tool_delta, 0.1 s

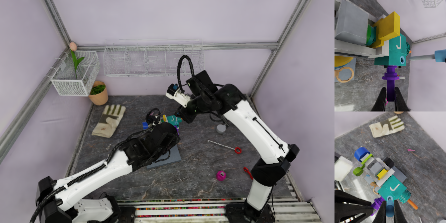R 44 533 426, -55 77 33, 52 1 85, 13. L 32 603 369, 42 57 70, 66 -72 19, 10. Camera 878, 0 77 63, 100 0 0

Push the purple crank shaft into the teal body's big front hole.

R500500500500500500497 L511501509501504500490
